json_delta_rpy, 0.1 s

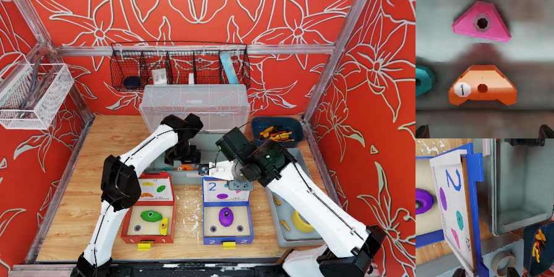R 241 -132 268, 46 12 -88, 89 -4 46, 31. L 392 47 99, 9 2 -100, -1 -100 -2, 91. Camera -132 -56 877, 64 1 -76, 0 -100 -1

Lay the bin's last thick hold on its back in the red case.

{"right": {"position": {"x": -2.7, "y": 1.9, "z": 4.4}, "rotation": {"roll": 3.6, "pitch": 1.0, "yaw": 0.6}, "grip": 0.48}, "left": {"position": {"x": 0.8, "y": -0.1, "z": -7.9}, "rotation": {"roll": -0.3, "pitch": 0.1, "yaw": 0.0}}}
